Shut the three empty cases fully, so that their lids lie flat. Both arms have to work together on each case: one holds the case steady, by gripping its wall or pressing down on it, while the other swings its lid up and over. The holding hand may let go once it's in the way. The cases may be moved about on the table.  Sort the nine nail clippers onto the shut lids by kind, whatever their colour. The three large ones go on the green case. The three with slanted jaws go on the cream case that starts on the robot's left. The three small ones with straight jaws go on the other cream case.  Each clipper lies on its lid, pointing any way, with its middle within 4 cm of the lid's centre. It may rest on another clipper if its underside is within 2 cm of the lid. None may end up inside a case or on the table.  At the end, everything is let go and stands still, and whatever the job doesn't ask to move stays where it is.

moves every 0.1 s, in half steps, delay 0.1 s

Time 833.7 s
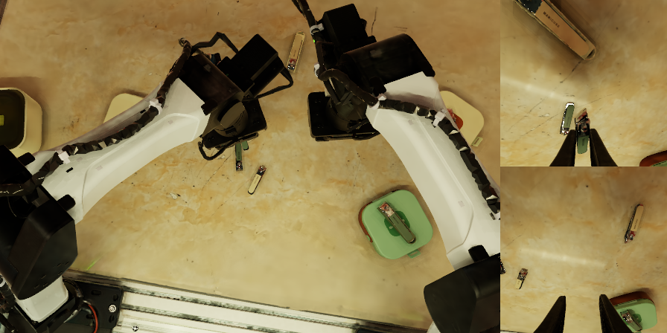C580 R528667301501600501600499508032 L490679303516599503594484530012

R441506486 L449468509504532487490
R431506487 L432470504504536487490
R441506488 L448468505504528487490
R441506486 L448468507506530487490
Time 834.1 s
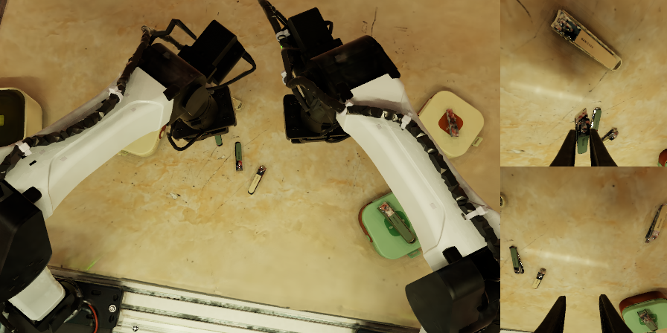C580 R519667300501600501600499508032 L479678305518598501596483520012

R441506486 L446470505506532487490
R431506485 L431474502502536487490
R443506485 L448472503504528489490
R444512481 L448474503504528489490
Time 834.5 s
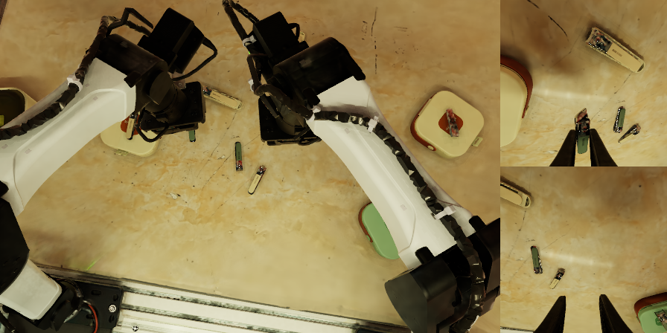C580 R510667300500600501600500508032 L468678307519598498598481510012

R442514483 L443478498504530489490
R433516485 L433482497502532487490
R445516485 L445480499504526489490
R450522482 L457488497504526489490
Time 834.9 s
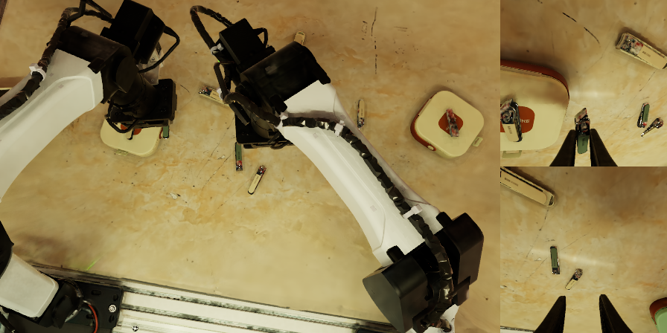C580 R501668299500600501600500507032 L456678309520598496598480500012

R461526484 L471494495504524489490
R460528489 L473498495504522489490
R459528487 L474498500504518489490
R466522490 L484494503506514489490
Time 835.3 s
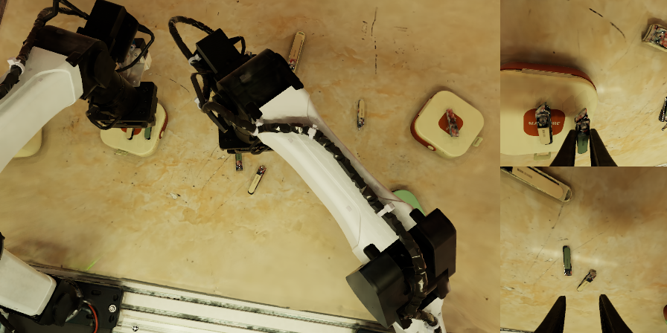C580 R496671297501600500600499507032 L449681308520598493598479492012

R472520493 L499494504506512489490
R479522495 L507498503506510489490
R481524495 L511500502504508489490
R481528495 L508504501504504489490
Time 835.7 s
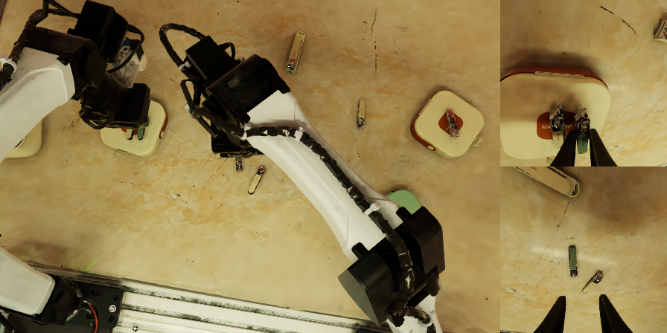C580 R494673296501600499600499506032 L447682308520598493597479488012

R480532491 L509506503502504489490
R482538491498498498500 L509510503502502489490
R486536488 L509506505502504489490
R488530490 L510504500503502491490
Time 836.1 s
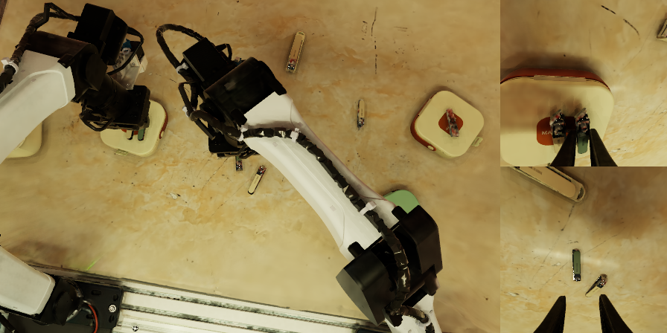C580 R492675297500600500600500506032 L447683308521598494597478487012

R490524490 L510500500501502492490
R490520491 L510498500501502492490
R492520491 L510496500501502492490
R492520489 L510496500501502492490
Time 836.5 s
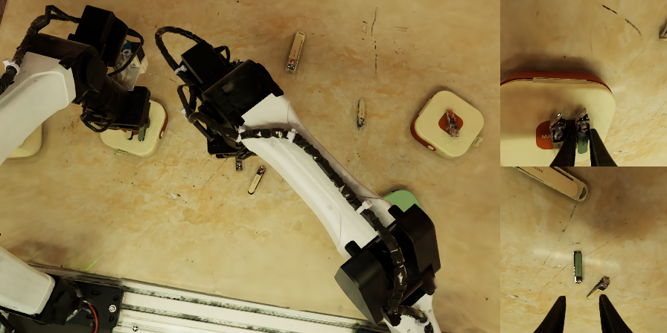C580 R492676296500600500600500506032 L447684308522597494597478486012

R494518491 L508496501501502492490
R497514492 L504498499499502494490
R498504498
hold
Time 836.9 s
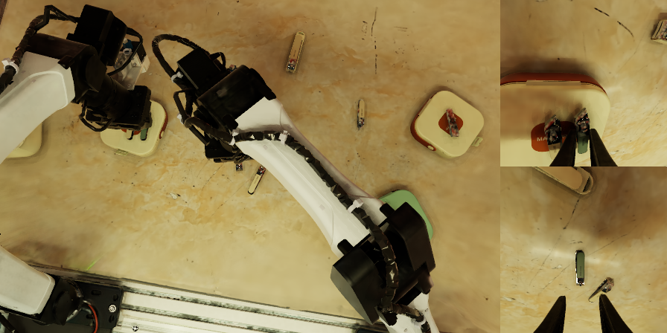C580 R491678295502600499600498507032 L448684309525597494596475486012

hold
hold
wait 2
R498510502 L500500498500500500514
R497524505 L500500498500500500508
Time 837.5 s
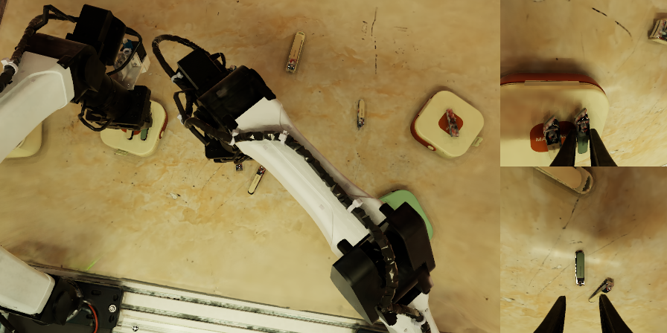C580 R491679295502600499600498507032 L448684309525597494595474485012

R495540505 L496484499500500500506
R496554503 L494468501
R498554500 L490448502
R498544500 L491434508
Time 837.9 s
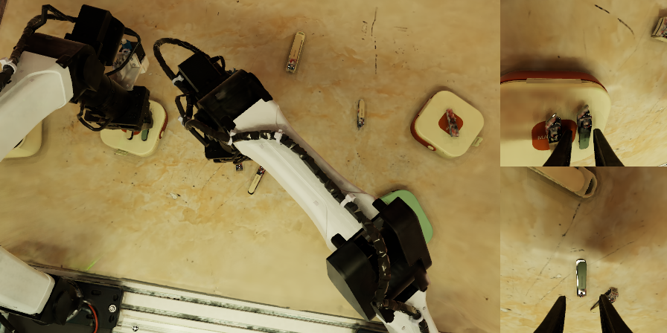C580 R490684296502600499600498507032 L447683308525597493596474486020

R498530500 L493430509
R496520503 L497436507506500499500
R498516500 L496442503
R498514500 L498446502
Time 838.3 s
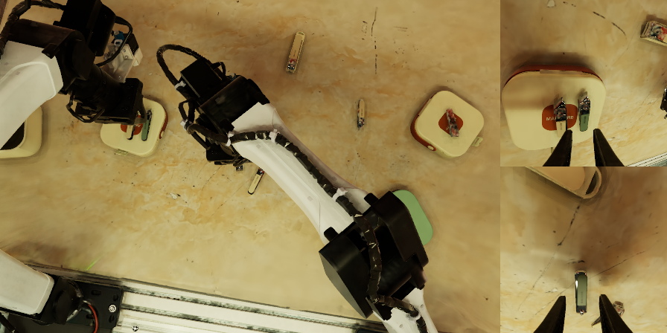C580 R490688296502600499600498507032 L446677309525597492596474486020

R501516496 L497450505506500499500
R501516496 L497450507508500499500
R503516495 L497450507508500499500
R501514496 L497450507508500499500
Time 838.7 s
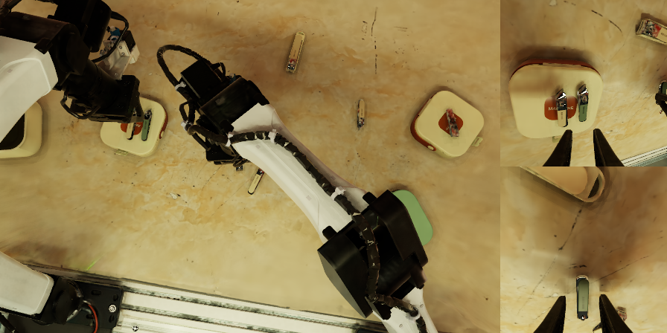C580 R490689296501600500600499507032 L445674309524597491596475486020

R501514496 L499452508508500499500
R503512493 L499458508508500499500
R503512493 L501464506508500499500
R503510493 L501468506508500499500
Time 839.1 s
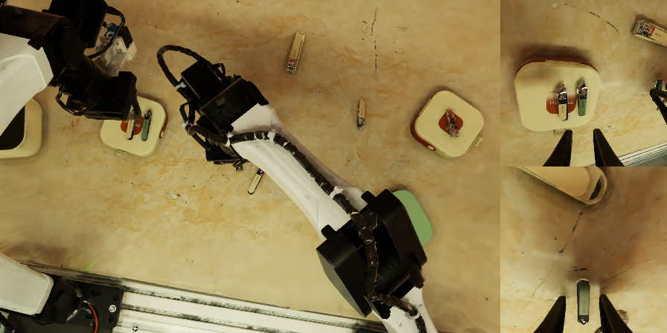C580 R490690296501600500600499507032 L445672309524597491596475487020

R503508495 L501470506510500498500
R503508493 L501470508510500498500
R503506495 L501470508510500498500
L501474508508500499500
